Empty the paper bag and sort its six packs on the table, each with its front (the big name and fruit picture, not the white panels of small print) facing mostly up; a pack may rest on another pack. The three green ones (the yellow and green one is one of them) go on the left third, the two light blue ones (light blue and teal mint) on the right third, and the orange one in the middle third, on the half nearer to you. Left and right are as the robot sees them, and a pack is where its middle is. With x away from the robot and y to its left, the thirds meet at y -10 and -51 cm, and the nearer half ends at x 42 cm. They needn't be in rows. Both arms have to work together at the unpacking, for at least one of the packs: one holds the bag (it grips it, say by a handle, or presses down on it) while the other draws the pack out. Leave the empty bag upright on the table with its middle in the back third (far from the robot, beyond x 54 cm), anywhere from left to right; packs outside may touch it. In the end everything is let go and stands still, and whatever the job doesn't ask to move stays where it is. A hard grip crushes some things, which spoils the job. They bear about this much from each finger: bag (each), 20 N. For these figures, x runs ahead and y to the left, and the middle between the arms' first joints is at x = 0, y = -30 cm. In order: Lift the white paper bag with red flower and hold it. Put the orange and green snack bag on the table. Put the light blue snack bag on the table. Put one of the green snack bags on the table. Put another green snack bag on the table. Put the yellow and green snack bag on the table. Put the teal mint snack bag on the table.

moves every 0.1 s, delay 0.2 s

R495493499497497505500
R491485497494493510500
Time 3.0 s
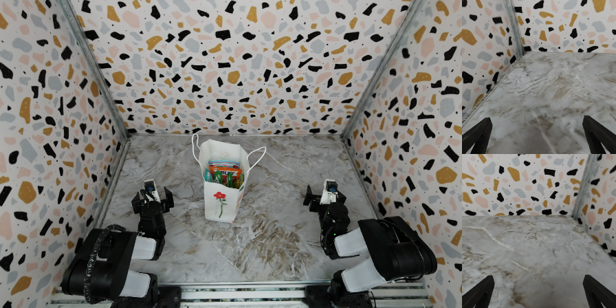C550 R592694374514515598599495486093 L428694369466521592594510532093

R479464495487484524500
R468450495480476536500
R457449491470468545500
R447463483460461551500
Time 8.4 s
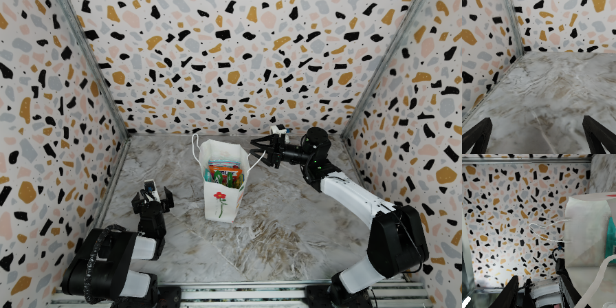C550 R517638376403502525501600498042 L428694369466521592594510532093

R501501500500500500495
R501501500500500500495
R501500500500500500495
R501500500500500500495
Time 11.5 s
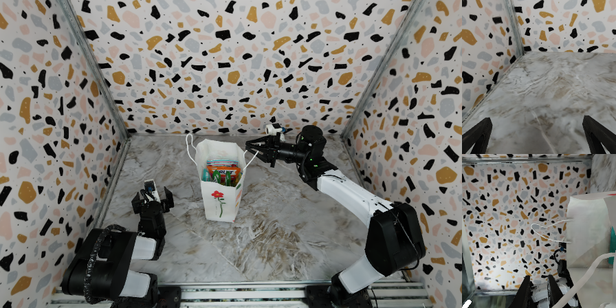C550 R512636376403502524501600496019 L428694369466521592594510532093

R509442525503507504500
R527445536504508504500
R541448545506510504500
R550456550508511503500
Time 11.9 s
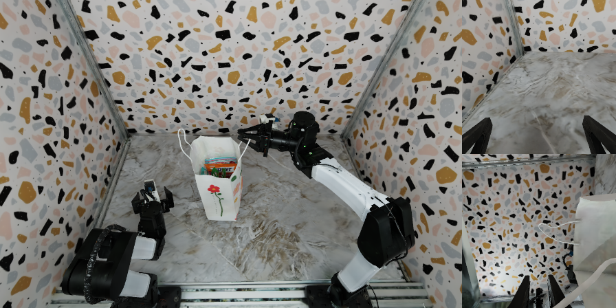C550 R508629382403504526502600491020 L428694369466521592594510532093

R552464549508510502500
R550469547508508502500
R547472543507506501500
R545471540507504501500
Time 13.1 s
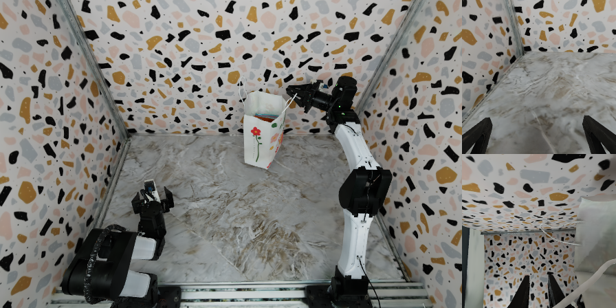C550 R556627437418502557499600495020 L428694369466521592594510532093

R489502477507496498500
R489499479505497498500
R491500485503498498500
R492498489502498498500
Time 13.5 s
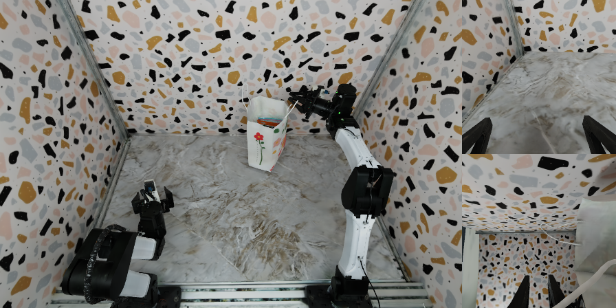C550 R557634436418502557501600498020 L428694369466521592594510532093

R491498490501498498500
R491498491501497498500
R491498491500497498500
R491498491500497498500
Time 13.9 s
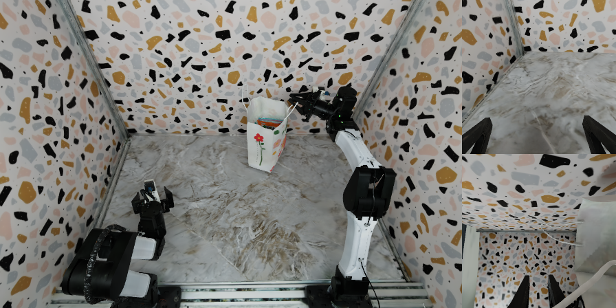C550 R557634435418501557501600500020 L428694369466521592594510532093

R491498491500497498500
R491498491500498498500
R492499492
R494499494
R497501497
R499502498
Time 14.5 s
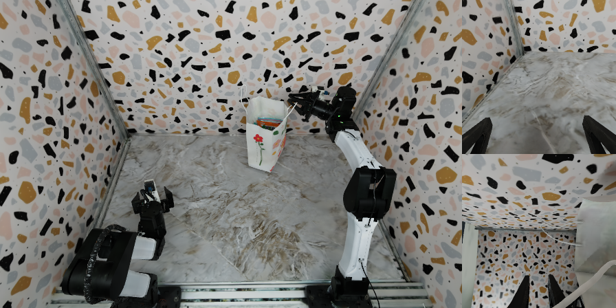C550 R556633434417501556503600502020 L428694369466521592594510532093

R500502499
R500502499
hold
R500502500
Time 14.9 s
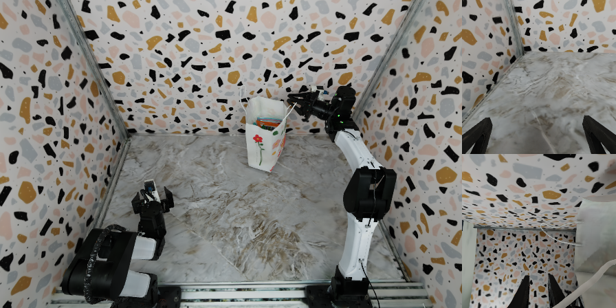C550 R555633433417502556504600503020 L428694369466521592594510532093

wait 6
R499501494500499501500
R498501488501500500500
R495499474506501499500
R492498463510502498500
R488496454515503497500
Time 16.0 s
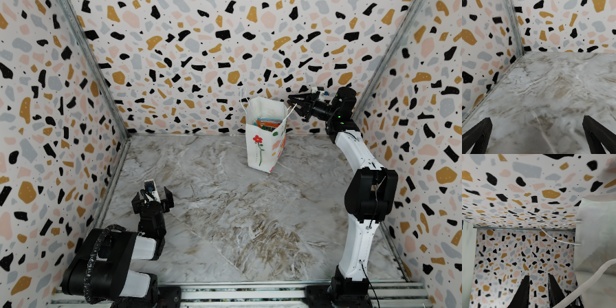C550 R555633431418502557504600502020 L428694369466521592594510532093

R485494452519503497500
R482495452521503496500 L504491497500504505500
R481497454521503495500 L508483494499509510500
R482500455521504495500 L519460487498520522500
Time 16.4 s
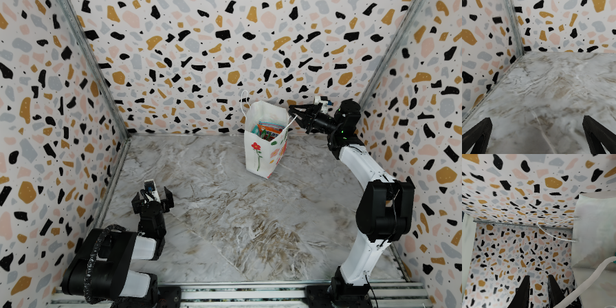C550 R553633415420499560506599509020 L428694369466521592594510532093

R482503456521504495500 L529447480495529533500
R481506458520504494500 L537443476491536543500
R479508459519504494500 L543448477486540550500
R476511461519503492500 L550460483482541553500
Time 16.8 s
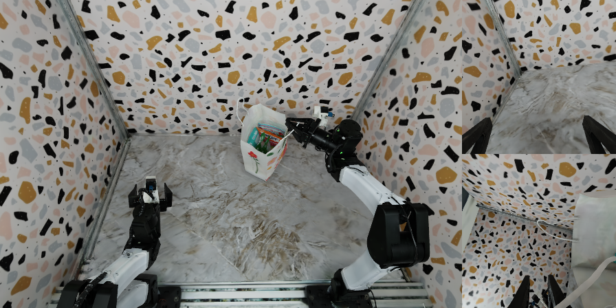C550 R548633399422493562511596525020 L432675365479507598595526518093

R475514462518503491500 L556472485480541553500
R474517465517503490500 L561480489481541551495
R473519466517503489500 L563480491484540548495
R474523468516503489500 L567481497487538545495
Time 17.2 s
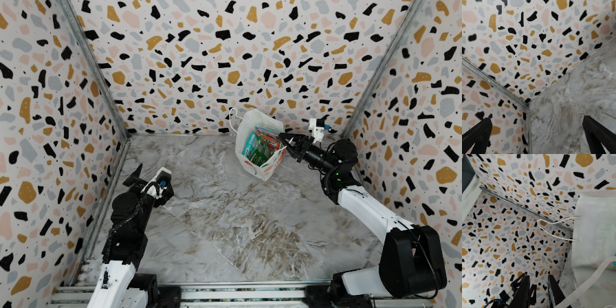C550 R540635383422489561519590540020 L445651361510510599572568486093

R474526469516503488500 L567482501490535542495
R476528472515503488500 L566483505492533540495
R476530473514503488500 L562481508494530539495
R482526482511504490500 L554482508496526536495
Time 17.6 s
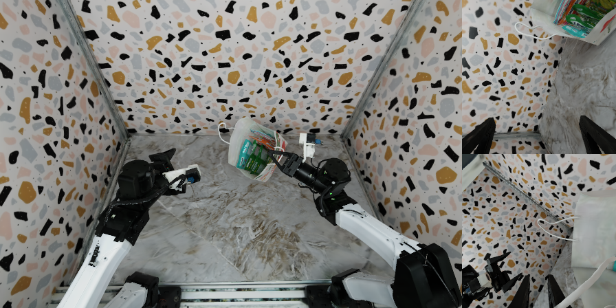C550 R531639369420488559528579554020 L467641362539531586526586457085

R488522490508504492500 L546482506498524533495
R496517501505504495500 L530490501498517526495
R500513506503504497500 L518496499498512520495
R502511509502504498500 L505504494497507514495
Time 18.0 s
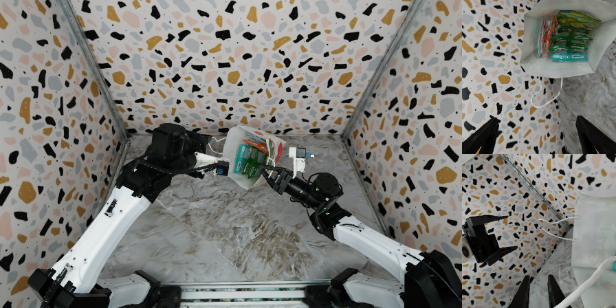C550 R524644360418490556534570563020 L488632368550549572484587453079

R502511509502505498500 L499504494498504509495
R502511509502505498500 L497503495499502505495
R502511509501505498500 L498501496499501503495
R503510509501504498500 L499498497500500501495
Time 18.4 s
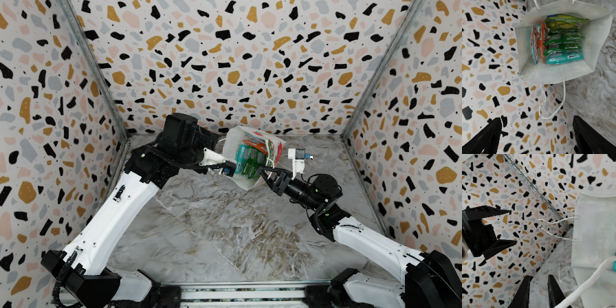C550 R524645360418489556534569563020 L491632368548557567469582453072

R502510510501504498500 L499497498500500501495
R502510509500503498500 L500497499500500500495
R502510507499503497500 L500497499500500500495
R503510506498503497500 L500499500500500500495
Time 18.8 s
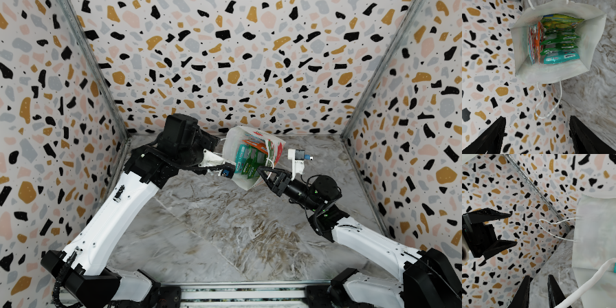C550 R523645360418487556534568565020 L490633367548558566467582452066

R502509504498502497500 L501501500500500500495
R502509504497502498500 L501501500500500500495
R501509504497502498500 L501501501500500500495
R501509503496502498500 L500501501500500500495
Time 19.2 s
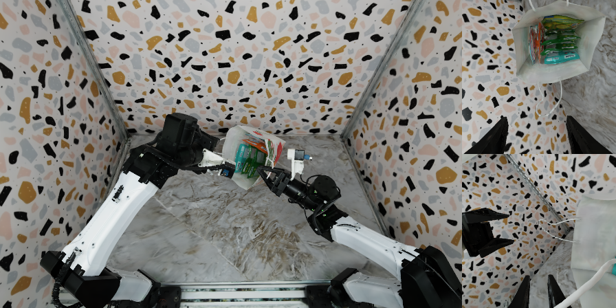C550 R523645360418487556535567566020 L490632367548558566467582453059

R501509503496501499500 L500501501500500500495
R501509502496501499500 L500500501500500500495
R500509502496500499500 L500500501500500500495
R500509502496500499500 L500500501500500500495
